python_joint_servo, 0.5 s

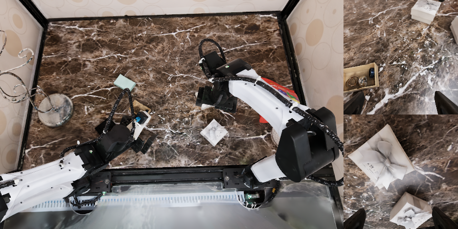R joints 26 95 67 -62 0 40, 257 -180 91, 0 0 -100, -25 -97 0, 91. L joints -56 66 14 13 -7 -6, 189 73 68, 55 -56 -62, -71 -70 0, 94. Camera 4 -27 811, 30 0 -95, -3 -100 -1
right.servo_j([0.455, 1.651, 1.170, -1.090, 0.001, 0.703])
right.gripper.move(0.091)
left.servo_j([-0.977, 1.160, 0.250, 0.226, -0.129, -0.112])
left.gripper.move(0.094)

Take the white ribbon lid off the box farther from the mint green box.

right.servo_j([0.387, 1.832, 1.391, -1.129, -0.004, 1.586])
right.gripper.move(0.092)
